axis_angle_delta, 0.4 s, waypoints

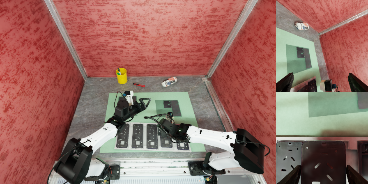R 225 -96 58, 49 6 -87, -7 -99 -11, 74. L 339 38 224, 62 -76 -19, -24 -42 88, 94. Camera -86 87 883, 61 -1 -79, -4 -100 -2

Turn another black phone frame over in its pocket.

right position: 0.1 -0.7 -1.2; rotation: -0.78 -0.56 -0.29 2.8; gripper: 6.7
left position: 0.0 0.0 0.0; rotation: 0.17 -0.11 0.98 0.1; gripper: 9.5
